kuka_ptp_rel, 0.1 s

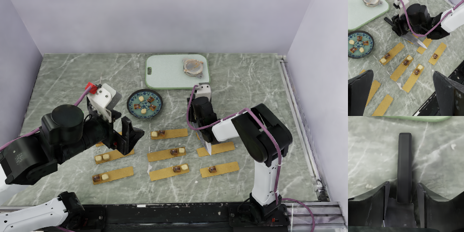R joints 30 112 45 36 21 11, 421 -123 20, 87 10 -48, 12 -99 1, 41. L joints -54 47 69 -41 -9 -11, 167 99 351, 67 -67 -32, -67 -73 13, 88. Camera -179 6 955, 52 -3 -85, -2 -100 3

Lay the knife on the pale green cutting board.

R: PTP_REL {A1 0.11, A2 0.11, A3 -0.04, A4 0.21, A5 0.23, A6 0.07}
R: GRIP(36.7)
